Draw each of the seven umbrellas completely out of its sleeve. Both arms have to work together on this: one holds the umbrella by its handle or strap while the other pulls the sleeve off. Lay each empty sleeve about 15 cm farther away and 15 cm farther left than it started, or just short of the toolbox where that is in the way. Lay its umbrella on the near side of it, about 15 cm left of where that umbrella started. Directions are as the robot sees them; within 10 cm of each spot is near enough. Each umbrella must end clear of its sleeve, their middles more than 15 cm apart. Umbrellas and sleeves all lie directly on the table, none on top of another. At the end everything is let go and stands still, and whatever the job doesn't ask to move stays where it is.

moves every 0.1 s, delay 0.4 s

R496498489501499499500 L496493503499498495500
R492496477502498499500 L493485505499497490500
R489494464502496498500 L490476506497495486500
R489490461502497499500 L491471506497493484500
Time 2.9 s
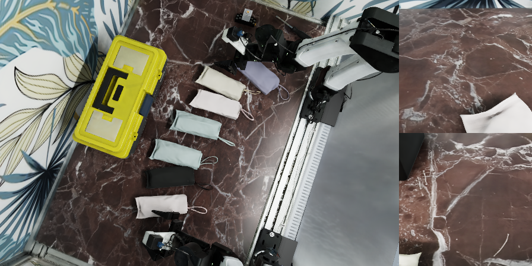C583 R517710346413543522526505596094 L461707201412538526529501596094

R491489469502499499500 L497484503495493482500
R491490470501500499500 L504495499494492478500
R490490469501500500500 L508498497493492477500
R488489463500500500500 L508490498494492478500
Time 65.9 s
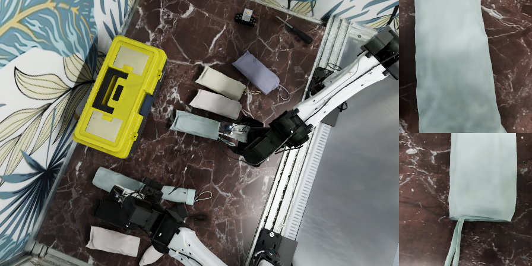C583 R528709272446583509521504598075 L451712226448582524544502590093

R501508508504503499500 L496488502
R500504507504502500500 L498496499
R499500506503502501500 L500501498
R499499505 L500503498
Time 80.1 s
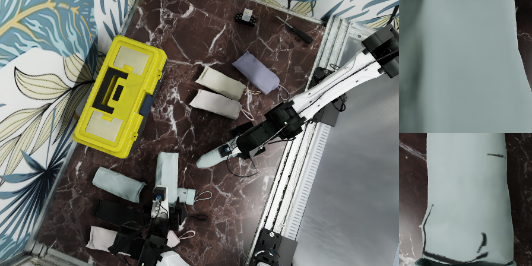C583 R530713262458588479462504592052 L476710223505581558600494500068

R470498483503528509490 L487489498502480507490
R474504484503528509490 L486488499502478507490
R476509487504530508490 L484488500502476508490
R475516487505531508490 L487490499502472508490
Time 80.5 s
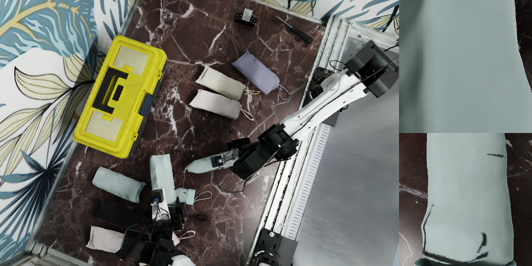C583 R524716251453587488482504598052 L476711221494582557598493520068

R477521488505529508490 L485487500502471508490
R484516500506522509490 L481484503503470509490
R487508509506515509490 L478483504503469509490
R489501513506511508519 L477482507503468509490
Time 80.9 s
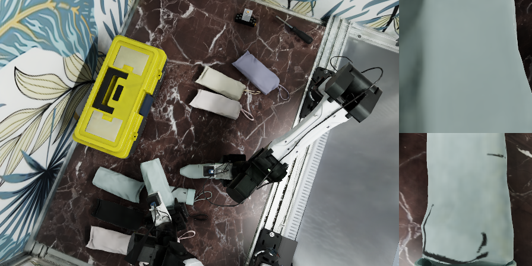C583 R519721241452588498503504600052 L475712218482583552591494541068

R490500514507508508519 L477481509503468509490
R490500514508507507518 L476478514503468509490
R491501513507506507500 L475476518504467510490
R491489512507506506500 L473474525504467510490
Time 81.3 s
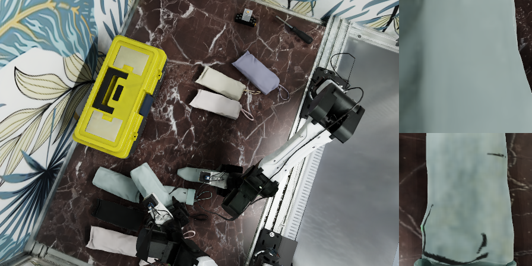C583 R517726237451587503516505599052 L473711218468584543577496564068

R492478512507505506500 L471473530504466511490
R499465511507504506500 L474480532504467510490
R508457512507504507500 L482488529503468508490
R512454512506504507500 L487492522503472507490
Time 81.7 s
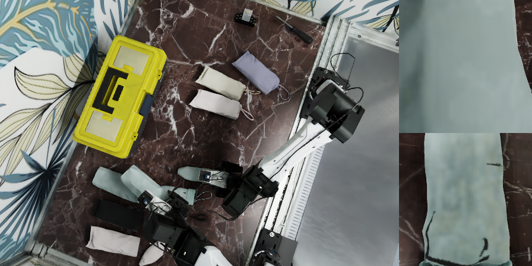C583 R516725238450586505518505598070 L471710223457585531558499581068

R519453516505503508506 L492497522503474506490
R523458524505503508506 L496501524503475507490
R528464532506504508500 L500504529503476507490
R522476529507504506500 L499501522504481507490
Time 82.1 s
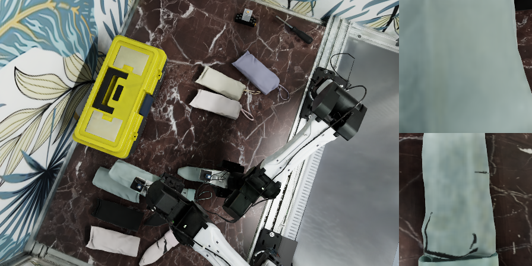C583 R518718239449586507519503598070 L467709234449584518537502593068

R520480531507504506500 L500506519504482507490
R521484536507504506500 L500510519504483508490
R527483544507503506500 L502518524503482508490
R519482535506503507500 L502513521503486507490
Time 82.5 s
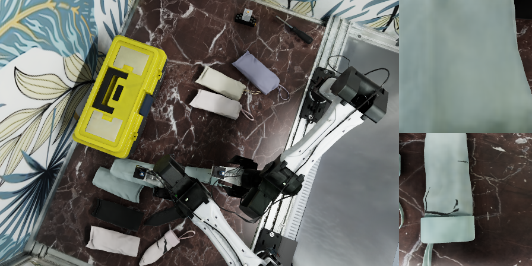C583 R527707243446584506519505598076 L470713242446584507520504598068

R515482535505503507500 L500508515504488507490
R515487538506503506500 L495503509505488508490
R520491546507503505500 L493503508505488509490
R519489549506502506500 L493504508504491508490
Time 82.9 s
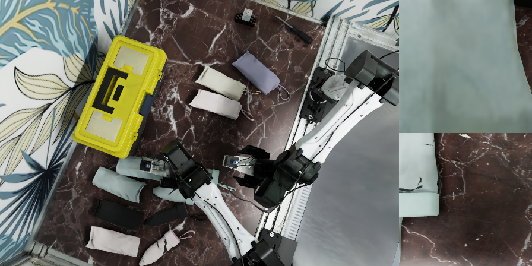C583 R535704251445583508519504598076 L473722248446584499508506599068

R517490550505502506500 L493502507504494508490
R514493548506502505500 L493497509504496508490
R511496549506502505500 L493496508504497508521
R511500550507502504500 L494495507503497507521
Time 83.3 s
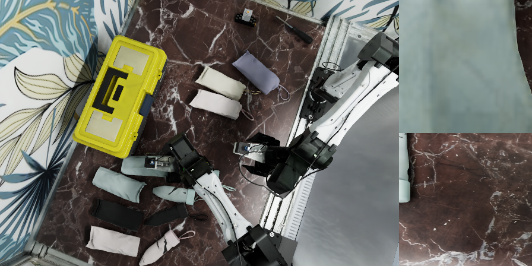C583 R541702261444583507519504598076 L474727248446584494500506600068

R509501543507502503500 L494495507503498507519
R506503540506502502500 L495496506503498506500
R505506540506502501500 L495496506503498506500
R503512539505503500500 L496484506503498506500
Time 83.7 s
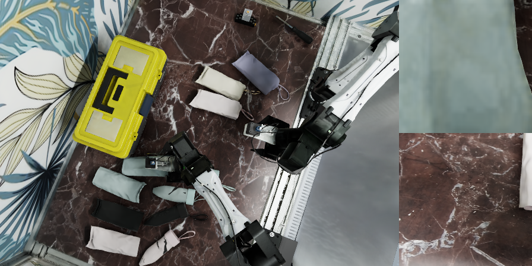C583 R546701272443582507520505598076 L473727248445583495498505600078

R499513532504503499500 L497472505502499505500
R494513521504502500500 L499462504502501504500
R492511514504502500500 L498456503502502504500
R492509510503501501500 L499453502502503504500
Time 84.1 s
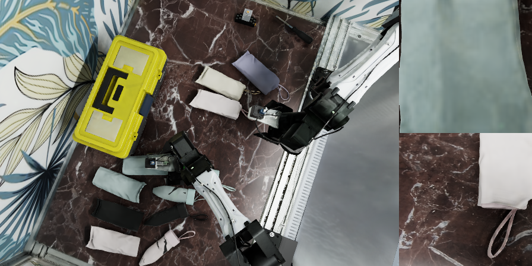C583 R549704286444582511524504597076 L472727249443582495497504600088

R492508509503501501500 L500455502502504504500
R494507509504501501500 L500463501502503504500
R495506508504502500500 L502469501502505503506
R495506507504502500500 L503472502502506503506
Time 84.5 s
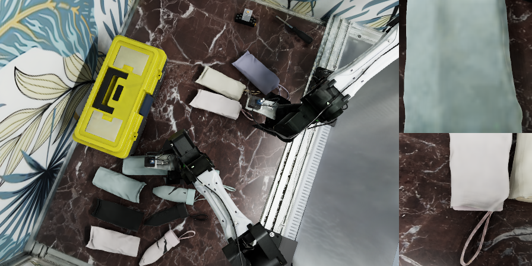C583 R548707290446583512526503596076 L472721250443582495497504600088

R495505508504502501500 L503472503502506503500
R495504508504502501500 L504472504502507502500
R495504508504502501500 L505474504502507501500
R496506509504502501500 L506475504503507501500
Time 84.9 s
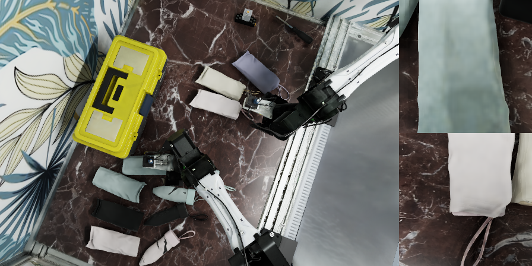C583 R547709290447584511527504596076 L472715250441581497500504600093

R497505509505502501500 L505476505504506501500
R498504509505502501500 L504478505504505501500
R498503508505502501500 L504482504504504501500
R498502508505502501500 L504485504503503501500
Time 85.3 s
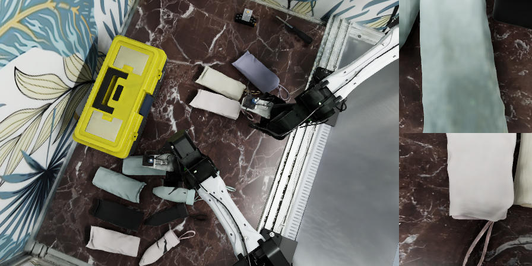C583 R546710290447584511527504596076 L473712249441581498505506600093

R498501509504502501500 L503484504504503501500
R498501509504502501500 L503484504504503501500
R498500508504501502500 L502486503503502501500
R499500506504501502500 L502492502
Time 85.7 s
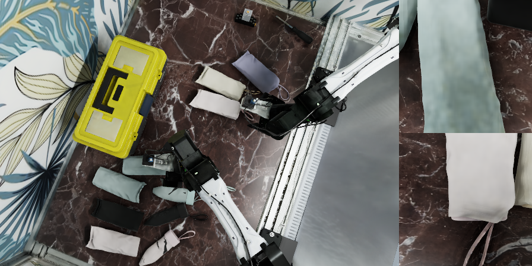C583 R546711290448584512528504596076 L473711250441581500507505600093

R499500505503501501500 L502499501
R499499503 L501503500
L500502499
L499502499
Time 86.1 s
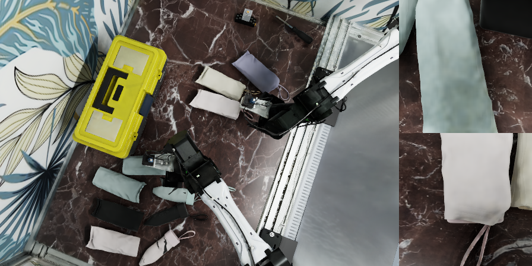C583 R546712292448584514528502596076 L473706251440580504509502600093

L499502499
L499502499
hold
hold
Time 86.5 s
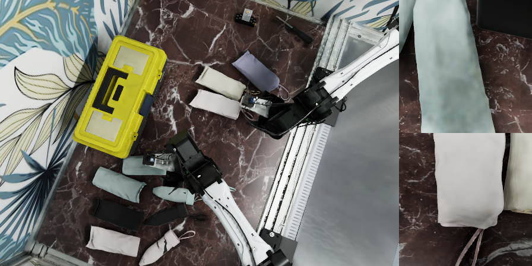C583 R545711293447583515529501596076 L474706251440580504509502600093

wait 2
R490503499 L501500501500503500500
R480505498 L502498502500506500500
R472513500 L504495503500510499500
R466516500498498503500 L505491504501513499500
R471521498496497504500 L506484506502516499500
R479527497496497504500 L505480506502518499500
R490525496496496503500 L504480506502520499500
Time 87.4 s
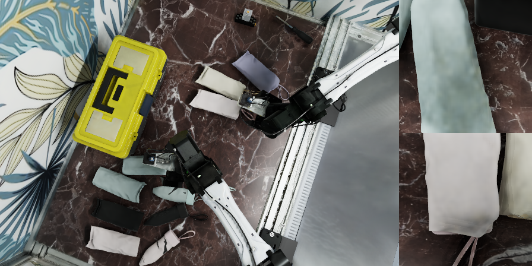C583 R542715295450584520531496595076 L475708251442581505514504599093

R494519497496497503500 L505482505502522499500
R494508496495497503500 L506484504501524499500
R494502496496498503500 L507483505501525499500
R497501495496498502500 L508482506501526499500
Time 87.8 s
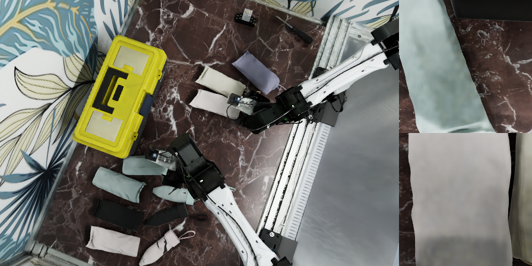C583 R537724297450584520531496595076 L477704253445583514530503595093

R498501495497498501500 L509482505501527499500
R499501496497499501500 L510482504501528498500
R499501496 L511481504501529498500
R499501496497499501460 L511479505501530499500
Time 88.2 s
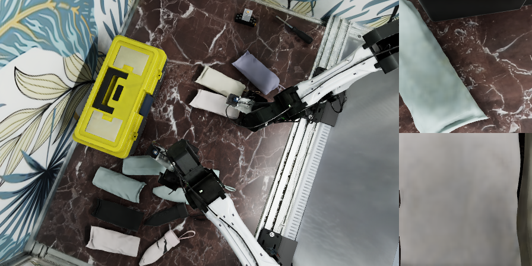C583 R536725297448583518530498595076 L479700254452584525550503586093

R499500497498499500460 L511476507501530500500
R500500498498499500460 L511473507502530500500
R500500498499499500460 L511473506502530500500
R501500498499499500460 L512475504502531500500
